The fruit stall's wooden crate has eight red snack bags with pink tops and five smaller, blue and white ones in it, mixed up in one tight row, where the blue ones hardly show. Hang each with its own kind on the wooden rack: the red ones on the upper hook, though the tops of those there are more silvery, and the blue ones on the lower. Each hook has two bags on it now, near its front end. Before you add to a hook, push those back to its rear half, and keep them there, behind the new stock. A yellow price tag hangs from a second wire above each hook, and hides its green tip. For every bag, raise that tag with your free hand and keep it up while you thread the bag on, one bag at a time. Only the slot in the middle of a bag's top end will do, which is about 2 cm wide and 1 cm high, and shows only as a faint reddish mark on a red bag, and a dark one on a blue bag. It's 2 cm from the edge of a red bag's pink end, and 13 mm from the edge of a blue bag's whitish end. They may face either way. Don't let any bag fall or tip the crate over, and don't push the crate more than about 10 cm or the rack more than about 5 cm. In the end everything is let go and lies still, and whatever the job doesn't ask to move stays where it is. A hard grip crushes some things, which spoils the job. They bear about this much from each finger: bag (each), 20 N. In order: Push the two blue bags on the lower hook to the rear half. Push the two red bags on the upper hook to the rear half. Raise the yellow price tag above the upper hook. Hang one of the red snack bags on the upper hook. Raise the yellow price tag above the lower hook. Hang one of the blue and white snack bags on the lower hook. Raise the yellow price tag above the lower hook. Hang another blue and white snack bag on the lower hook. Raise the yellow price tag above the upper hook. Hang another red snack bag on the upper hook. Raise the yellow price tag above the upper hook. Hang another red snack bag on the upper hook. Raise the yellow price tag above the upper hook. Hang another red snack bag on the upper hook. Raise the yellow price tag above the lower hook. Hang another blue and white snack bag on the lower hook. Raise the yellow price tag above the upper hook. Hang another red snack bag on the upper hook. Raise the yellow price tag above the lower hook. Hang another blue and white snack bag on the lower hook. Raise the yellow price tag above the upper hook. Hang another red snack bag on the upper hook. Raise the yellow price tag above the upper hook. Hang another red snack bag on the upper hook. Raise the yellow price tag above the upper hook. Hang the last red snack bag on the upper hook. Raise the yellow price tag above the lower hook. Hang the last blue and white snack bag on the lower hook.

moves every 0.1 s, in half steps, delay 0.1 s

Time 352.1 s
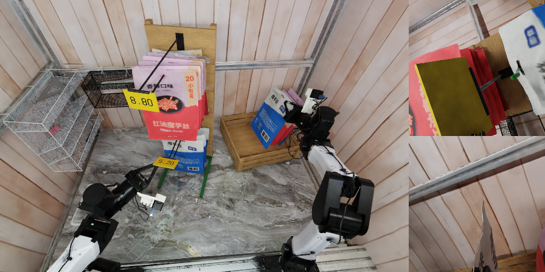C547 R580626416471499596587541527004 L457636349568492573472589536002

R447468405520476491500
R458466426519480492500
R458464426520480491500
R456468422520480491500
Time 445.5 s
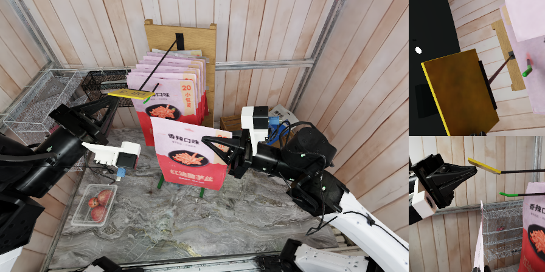C547 R495575325406478524524504597003 L454557336555478581478589539002

R413486541505502496500
R415488545505504496500
R418484544505504499500
R438488533507504500500
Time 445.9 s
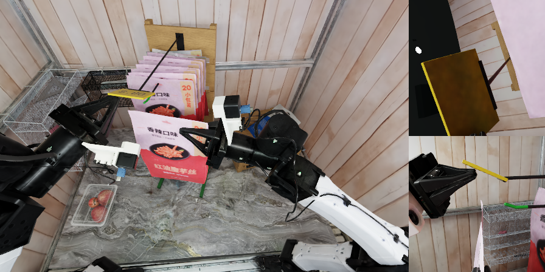C547 R483573329405480523522504597003 L454557336555478581478589539002

R448490529507504500500
R452490525507504500500
R451486524507502500500
R452492522505502499500
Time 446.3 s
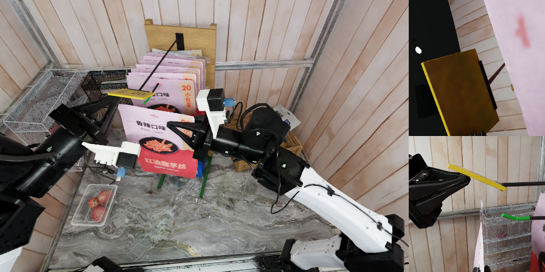C547 R477572333405479524523504597003 L454557336555478581478589539002

R454498522505502499500
R458500519505502499500
R458500519505502499500
R461498519505502499500
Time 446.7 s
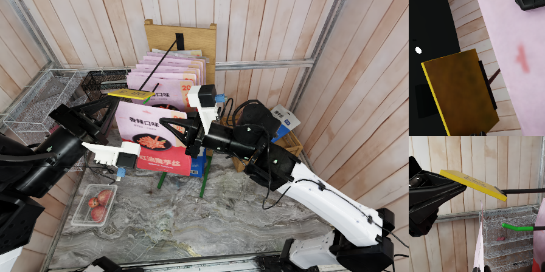C547 R473571334405479524523504597003 L454557336555478581478589539002

R461496519505502499500
R465498516507502497500
R468500514507502497500
R472504511505502496500
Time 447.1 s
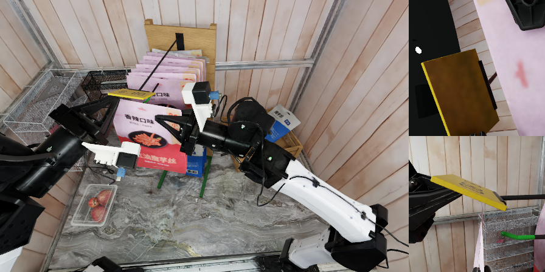C547 R471570335405478524524503597003 L454557336555478581478589539002

R474508512
R474510512
R474510512
R477512512
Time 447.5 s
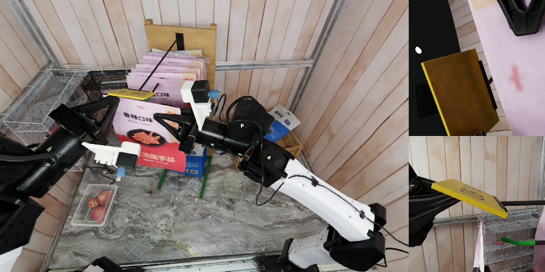C547 R469569336405478524524502597003 L454557336555478581478589539002

R484510507
R495504501
hold
R504496498
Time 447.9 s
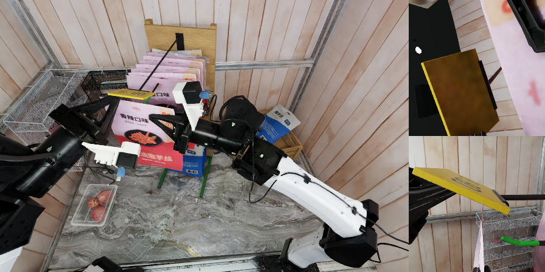C547 R467571337405480524525501597003 L454557336555478581478589539002

hold
hold
hold
hold
